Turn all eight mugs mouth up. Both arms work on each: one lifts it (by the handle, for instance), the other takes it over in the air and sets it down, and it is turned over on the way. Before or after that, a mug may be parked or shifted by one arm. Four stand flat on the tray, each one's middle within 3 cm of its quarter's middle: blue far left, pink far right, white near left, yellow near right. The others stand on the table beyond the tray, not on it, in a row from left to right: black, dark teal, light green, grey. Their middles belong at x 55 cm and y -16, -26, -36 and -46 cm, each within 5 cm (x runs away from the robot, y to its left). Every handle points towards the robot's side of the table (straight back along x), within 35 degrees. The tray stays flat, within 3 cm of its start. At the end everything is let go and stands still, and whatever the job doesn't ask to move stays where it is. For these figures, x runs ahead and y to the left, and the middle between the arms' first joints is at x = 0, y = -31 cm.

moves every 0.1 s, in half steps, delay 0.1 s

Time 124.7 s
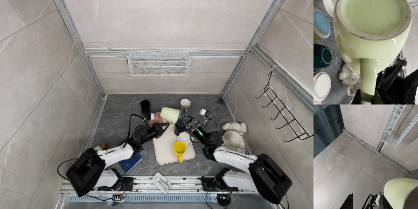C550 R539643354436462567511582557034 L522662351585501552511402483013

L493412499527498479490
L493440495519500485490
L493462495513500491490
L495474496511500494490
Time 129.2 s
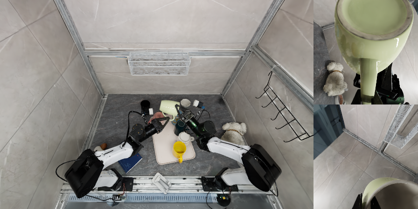C550 R531636363435461565508582557012 L521651351584485552502405470013

hold
hold
L499502503497500499530
L501502502497500499531
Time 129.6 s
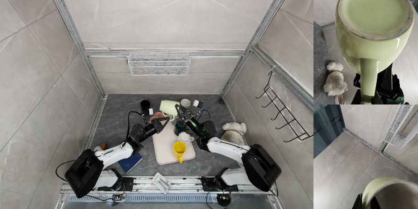C550 R530636363433462564511580559012 L521651351584486552501404472019

L501500502501500502523
R513488502494502514490 L503508501503498505500
R514486504492502518490 L501506502504498507500
R514488504491502516490 L501506502503498505500
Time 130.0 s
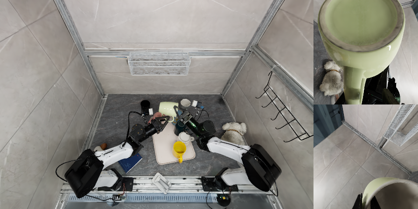C550 R529638362430464562514578561012 L521650351584484552499404472042

R513488502492502515490 L501506502503498505500
R510490527493502504490 L476512488502500508500
R506492549494502492490 L451518472503502510500
R502490546496502488490 L455520472502502508500
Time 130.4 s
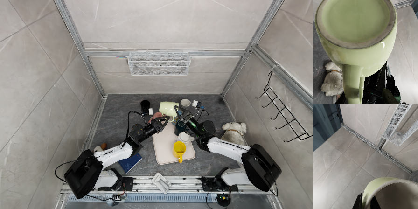C550 R530637365432465564512581558012 L518650350584485552502405470042

R498498564494504476490 L463526477508510514500
R487506568492500468490 L475546486510516527500
R485498560496496471490 L478562493505514531500
R485502565496496466490 L495566498507518535500
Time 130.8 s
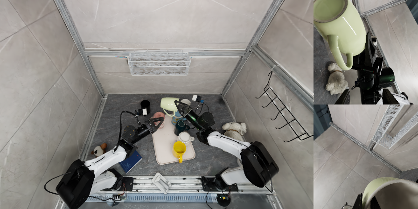C550 R531638376431476568524581553012 L511649349585485550506408461042

R484508568495496460490 L512566505511524537500
R482506555496494466490 L515560510507520535500
R484510559494494463490 L517556518512522535500
R484516563492494459490 L513550520517522536500
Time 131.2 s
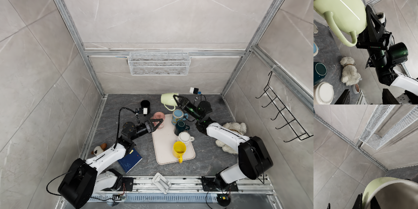C550 R530641387429491570538578549012 L512654350591494542516413453042

R485510549496494466490 L509546518511518530500
R489514551495496464490 L507552517513520534500
R487522552493494461490 L505558518515522537500
R485526565492494455490 L500564530518524542500
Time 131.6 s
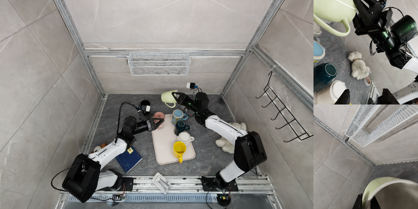C550 R529644397429507570552573545012 L513657354594503534524422442042

R488530567492496450490 L495572530519524544500
R492544557491496448490 L491578525518526547500
R493552551488498448490 L486584521518528547500
R497562545487498446490 L479588520516528548500
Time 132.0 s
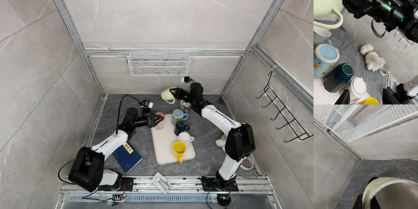C550 R527650409433526569567561542012 L511662361594518528533439428042

R497566542487498446490 L471592518515528546500
R497570533487498446490 L463594515515528546500
R499572528488498448490 L459594513515528544500
R497576520488498448490 L454596511515528544500
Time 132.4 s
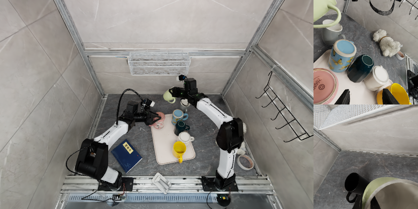C550 R528661418444547568582545536012 L507671368591535523537458417042

R491576514488498448490 L448596509515528544500
R489580508487498446490 L442598510513528545500
R490582507485498447490 L436598511513526545500
R495584503486498448490 L433596511513526545500
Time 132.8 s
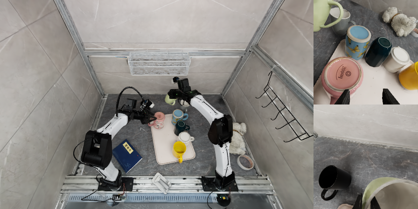C550 R526674422458563565591526534012 L499680374584550520534479408042

R502578499486498453490 L437592504511524542500
R506564494487500459490 L447578499504520534500
R505550493491500466490 L458566493501516527500
R504538491493498474490 L464556492498512522500
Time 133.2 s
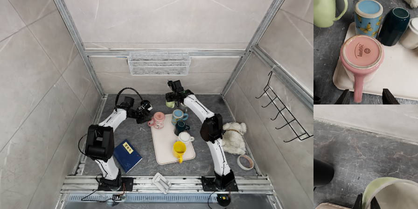C550 R526686423472574561594509532012 L491689378576563519528496404042

R502532490495498478490 L470550491496510518500
R500526491495498482490 L474548493491508514500
R498522492496498484490 L477544492490506512500
R495520491497498486490 L481540490487504509500
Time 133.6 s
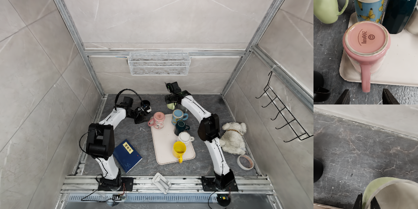C550 R527691423478577560595503532012 L487692379572567519523503403042

R496516493498498488490 L482538487487504509500
R496516493496498488490 L484538488486502508500
R496516493496498488490 L483538489486502508500
R496512493496498488490 L485538485485500506500
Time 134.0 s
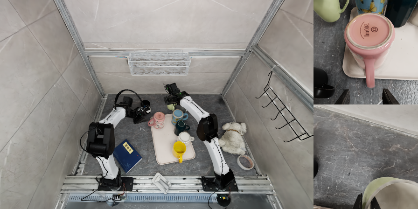C550 R527694423481578559595499532012 L486694380569569520521507402042

R497508490497496490490 L490534485484500504500
R496504488496496493490 L493530483482500500500
R497500490496496493490 L495530482480500501500
R497500490497498495490 L495528482480498501500
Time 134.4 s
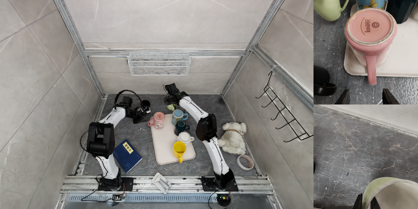C550 R527695423482579559595498532012 L485695380568570520520509402042

R497500490497498495490 L495528482479498500500
R499502489497498495490 L495524482482498500500
R498502492 L498514488488498499500
R500500496 L500504491495500498500
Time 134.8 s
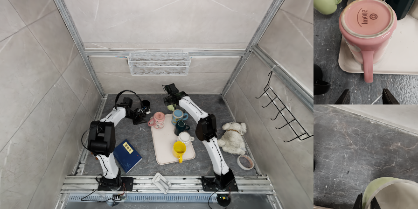C550 R526695422483580558594496533012 L484698379568572515520502402042

hold
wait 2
R503518501 L513514502
R502534499499500498490 L523526506498500496500
R504544498496500497490 L530536505
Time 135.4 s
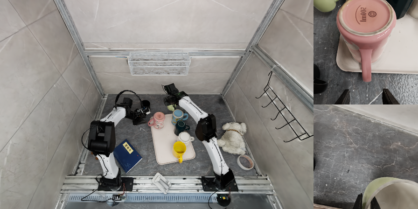C550 R526697422484580557594495533012 L484699379568572516521502402042

R502534499 L528538501
R500518504 L529532498
R500516504 L525526500
R501516502 L523524501
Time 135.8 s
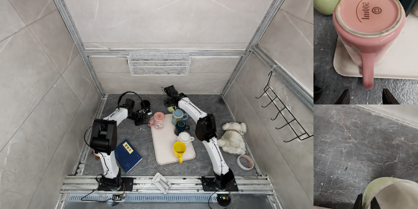C550 R527700421484581556594495533012 L487703380568571515521500402042

R501512502 L522526499
R499506503 L521526498
R500506504 L520526499
R501508502 L517524498
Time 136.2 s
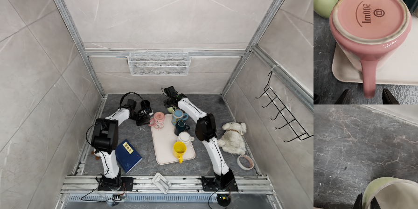C550 R527701421485581556594495533012 L490705380569571515521500402042

R501508502 L512522498
R503506501 L509518495
R502506499 L506516494
R502506499 L505516493
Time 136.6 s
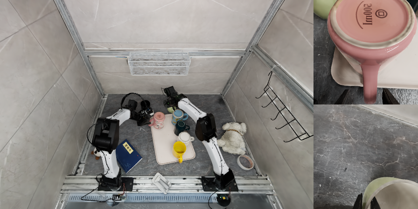C550 R526701422484581556594495533012 L491705381569571515521500402042

R502506499 L505516493
R504506498 L505516493
R504508495 L506512494
R503506494 L504508498
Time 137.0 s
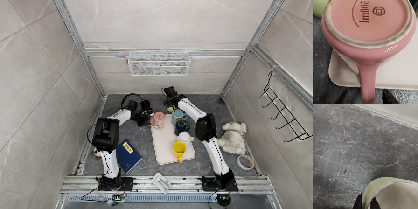C550 R526701422484580558594495533011 L491707380569571514521499402042

R502508495
R502508495
R502506495
R502508495
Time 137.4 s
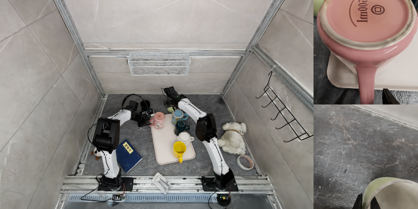C550 R526701422484580558594495533011 L492707380569571515521500402042

R502506495
R499506494496500497524 L499500498498500501460
R499506494496500497524 L499500498498500501460
R502506495496500497519 L500500500500500500480
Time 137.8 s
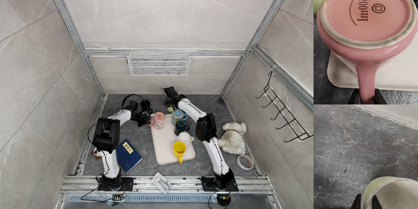C550 R526702422484580558594495533034 L492707380569571515521500402015

R501504497 L500500500500500500486
L499500498500500500486
L499500498500500500486
R501482497 L499488498
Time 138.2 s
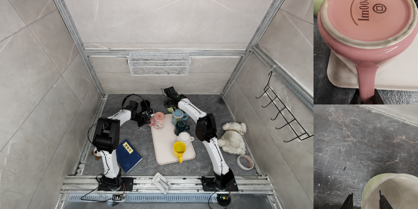C550 R527702421485581556594494533034 L492707380569571515521500402015

R501466493 L499478498
R508436480501494502500 L494458497
R514408467501488502500 L489436497
R526396450502478504508 L469426489
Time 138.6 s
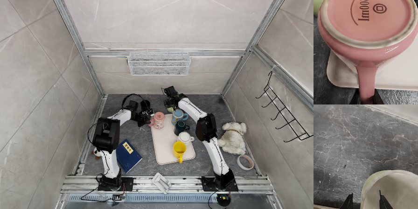C550 R528700419486583554594494534034 L491707379568572513521498402015

R532390437505468504508 L454418481505504497490
R532414445505470504505 L453420484511504494490
R534436448505466504500 L448424487513506491490
R533458442503462505500 L439432487516504492490
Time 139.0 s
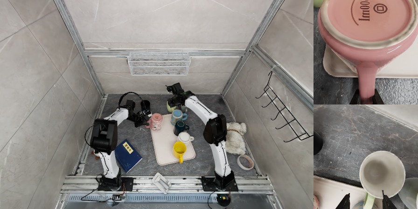C550 R533685410478582553589494546042 L484704375566575509521493403015

R530470441502464504500 L444438489518506491490
R530458441506460506500 L448442483518508491490
R530448441509458509500 L453446475517510489490
R527452440509458509500 L458446472516510487490
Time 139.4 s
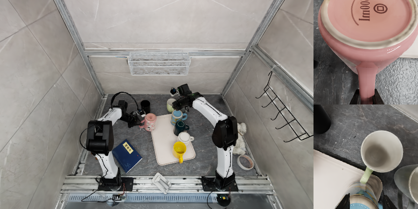C550 R540684400470584545580496560042 L473703374565575511521495402015

R530460437507456510500 L453448471515508485490
R531468431507454510500 L452452469515508485490
R528480433505456509500 L459454470513508486490
R529488428504454507500 L467472472512508484490
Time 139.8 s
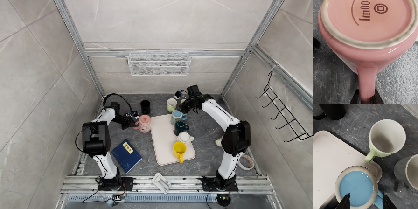C550 R548681391461583540569498573042 L462703370565575511521496402015

R529494423504452507500 L476486476512510484490
R527500422501456506500 L485492481512508484490
R529506419501456506500 L497484490512506484490
R529512419502454508500 L510476497509506484490
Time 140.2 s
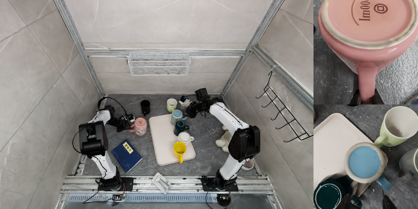C550 R554682381454583532554498584042 L456706366565575510518498402015

R529518419500454509500 L515470503509504484490
R531522418500454509500 L515470503509502484490
R528526417500454509500 L514468506508500485490
R529530414500454509500 L516468505508500485490
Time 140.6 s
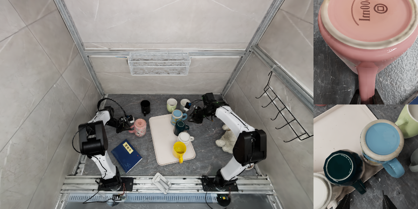C550 R562687371448583522538500592042 L456706366565575510516499401015

R529534414500454509500 L514468506508500485490
R527536415501456511500 L514468506508500485490
R524536417501458511500 L514470504506500486490
R514522433501466511500 L511474503505500488490
